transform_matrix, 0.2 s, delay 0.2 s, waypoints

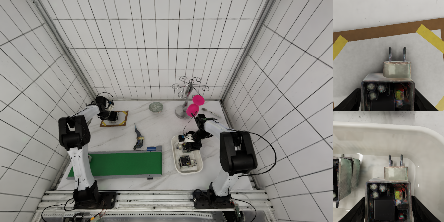R 286 -200 52, -9 47 -88, 99 17 -2, 67. L 528 365 22, 36 -4 -93, -10 -99 0, 68. Camera -54 -65 800, 65 0 -76, 0 -100 0
right matrix: -0.139 0.986 -0.093 0.286 0.869 0.167 0.466 -0.200 0.475 -0.016 -0.880 0.052; gripper: 0.067
left matrix: 0.928 -0.103 0.357 0.528 -0.095 -0.995 -0.041 0.365 0.360 0.005 -0.933 0.022; gripper: 0.068

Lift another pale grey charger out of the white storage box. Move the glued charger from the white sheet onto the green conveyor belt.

right matrix: -0.140 0.986 -0.092 0.276 0.869 0.167 0.466 -0.200 0.475 -0.014 -0.880 0.108; gripper: 0.045
left matrix: 0.929 -0.113 0.353 0.515 -0.102 -0.994 -0.049 0.364 0.357 0.010 -0.934 0.074; gripper: 0.045
